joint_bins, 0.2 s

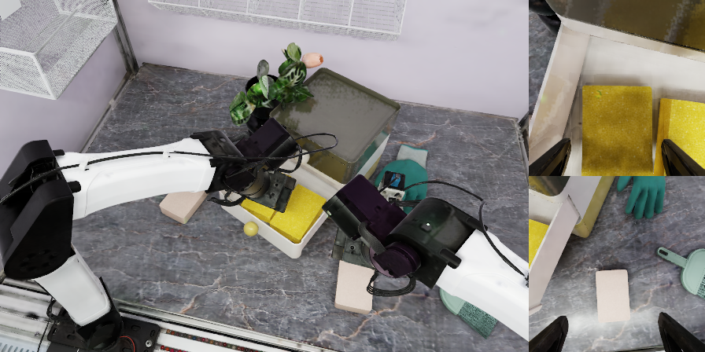R joints 56 71 64 -68 26 54, 200 -146 175, 49 -4 -87, -6 -100 1, 80. L joints -44 93 69 -38 -15 -27, 313 63 121, 49 -13 -86, -24 -97 1, 77. Camera -114 -21 765, 57 12 -81, 21 -98 1

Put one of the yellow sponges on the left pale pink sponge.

128 128 128 128 128 128 233 128 132 129 128 127 127 227
